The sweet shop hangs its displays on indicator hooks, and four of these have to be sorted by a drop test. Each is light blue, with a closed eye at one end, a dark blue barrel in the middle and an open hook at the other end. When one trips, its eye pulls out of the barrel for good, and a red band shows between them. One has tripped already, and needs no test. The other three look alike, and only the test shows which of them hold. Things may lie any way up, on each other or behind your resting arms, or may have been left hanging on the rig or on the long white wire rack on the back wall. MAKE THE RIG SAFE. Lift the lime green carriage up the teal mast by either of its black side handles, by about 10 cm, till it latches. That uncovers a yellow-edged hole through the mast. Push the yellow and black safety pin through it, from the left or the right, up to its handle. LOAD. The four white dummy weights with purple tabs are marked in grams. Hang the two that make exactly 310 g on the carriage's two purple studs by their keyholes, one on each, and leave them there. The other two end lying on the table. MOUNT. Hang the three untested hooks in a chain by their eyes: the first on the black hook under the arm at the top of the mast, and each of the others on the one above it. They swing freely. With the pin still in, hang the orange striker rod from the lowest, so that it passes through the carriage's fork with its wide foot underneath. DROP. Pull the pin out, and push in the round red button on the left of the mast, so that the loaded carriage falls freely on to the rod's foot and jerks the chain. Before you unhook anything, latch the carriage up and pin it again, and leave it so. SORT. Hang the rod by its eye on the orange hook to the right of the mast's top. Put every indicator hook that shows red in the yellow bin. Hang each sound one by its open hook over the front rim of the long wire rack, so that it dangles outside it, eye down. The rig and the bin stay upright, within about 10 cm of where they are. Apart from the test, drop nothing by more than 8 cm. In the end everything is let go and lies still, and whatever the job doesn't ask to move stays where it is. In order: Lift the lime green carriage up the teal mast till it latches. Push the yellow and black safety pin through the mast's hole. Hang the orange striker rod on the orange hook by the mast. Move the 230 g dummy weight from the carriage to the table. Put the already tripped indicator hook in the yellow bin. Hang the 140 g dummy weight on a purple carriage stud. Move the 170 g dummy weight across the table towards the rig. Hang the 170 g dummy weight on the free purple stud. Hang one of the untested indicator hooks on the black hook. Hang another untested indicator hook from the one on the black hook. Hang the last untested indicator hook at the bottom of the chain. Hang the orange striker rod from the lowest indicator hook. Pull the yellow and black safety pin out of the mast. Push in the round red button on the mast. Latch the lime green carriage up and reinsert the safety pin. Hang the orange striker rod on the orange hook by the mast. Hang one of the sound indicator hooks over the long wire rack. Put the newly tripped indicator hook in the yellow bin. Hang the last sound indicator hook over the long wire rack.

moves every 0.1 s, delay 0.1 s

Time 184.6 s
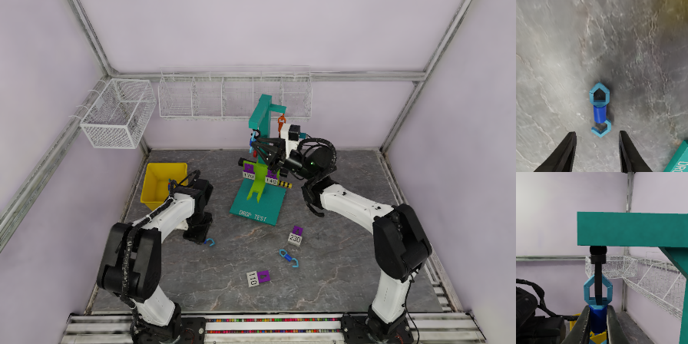C551 R499624380410467529531498595015 L454708345497600502522498598042

R498506498
R496506497
R496506498
R496506498
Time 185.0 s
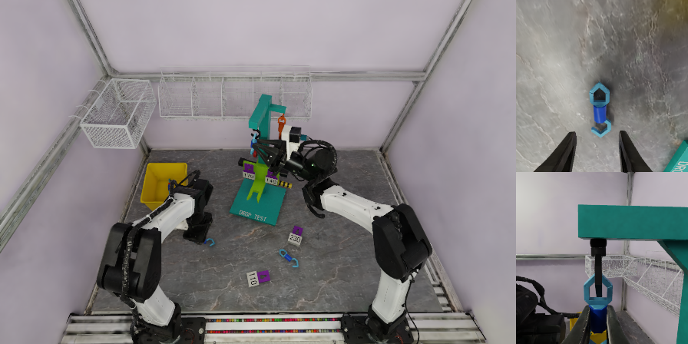C551 R500625380410467529531498595015 L454708345497600502522498598042

R496506499
R496505500
R496505500
R496505501
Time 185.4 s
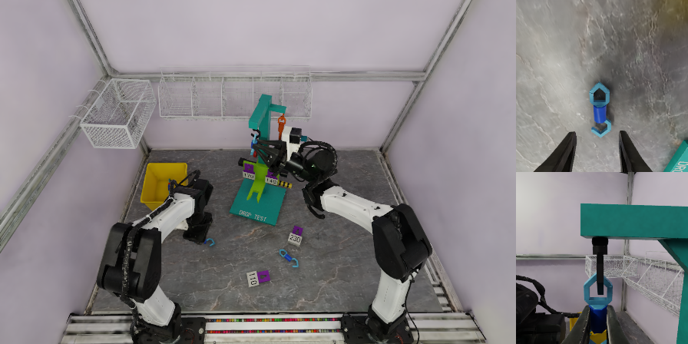C551 R500625379410466529531498595015 L454708345497600502522498598042

R496505501
R497505501
R497505502
R497505502
R497505502
R498505502
R498505502
R499505502
R499504502
R499503501
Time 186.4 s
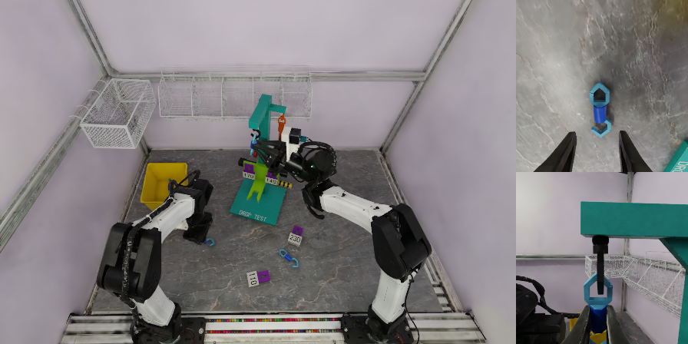C551 R500626380410466529532498595015 L454708345497600502522498598042

R499502501
hold
hold
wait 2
R499501500499499500525 L500509501500500499500
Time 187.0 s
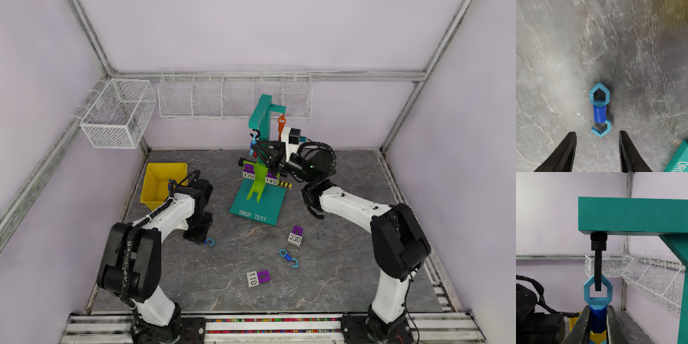C551 R500626380410467529532498595015 L454708345497600502522498598042

R499501500499499500525 L499519502
R508504498499500500519 L499523502
R515504496 L499522501
R520504494 L500516502
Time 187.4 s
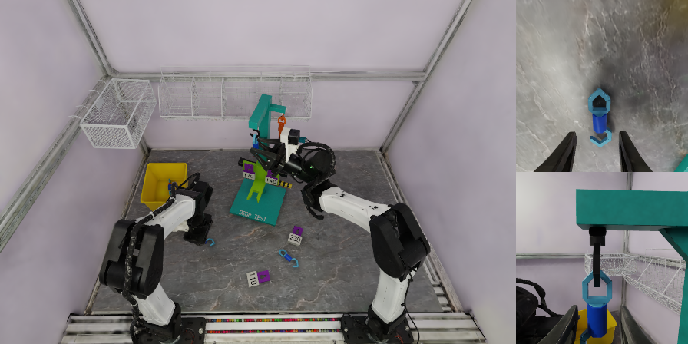C551 R499628380410468530532499595039 L453712345497600501521499598042

R518495493 L500510503
R520486492504500502500 L500509501
R519481489506499503500 L500509500
R519481487505499503500 L500509499
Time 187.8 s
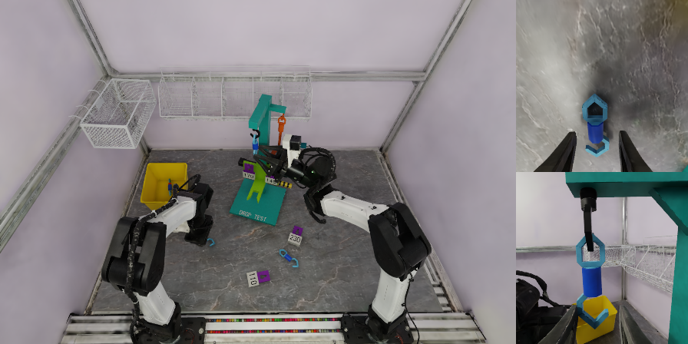C551 R503634380410471531532502595039 L453715346498600503521498598042

R518482488505499503500 L500509498
R518484489504499503500 L500509498
R517484490505499502500 L499509497
R516484490504499502500 L499509497
